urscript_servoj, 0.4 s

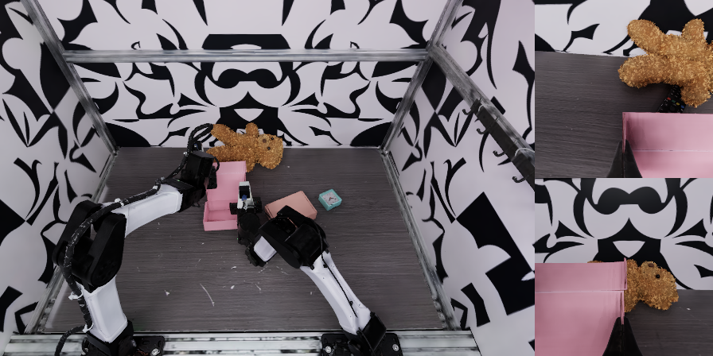R joints 45 143 68 87 41 -8, 467 6 112, 99 6 15, 6 -100 0, 1. L joints -27 108 74 -4 -26 -18, 494 146 150, 81 9 -58, 10 -100 -3, 0. Camera -120 -52 878, 63 -2 -78, -1 -100 1
servoj([0.7901, 2.4971, 1.1870, 1.5239, 0.7147, -0.1367]) # right
rq_move(252) # right
servoj([-0.4644, 1.8803, 1.2895, -0.0714, -0.4551, -0.3162]) # left
rq_move(255) # left

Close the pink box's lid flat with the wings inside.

rq_move(255) # right
servoj([-0.4928, 1.8588, 1.0246, 0.4368, -0.5330, -0.2059]) # left
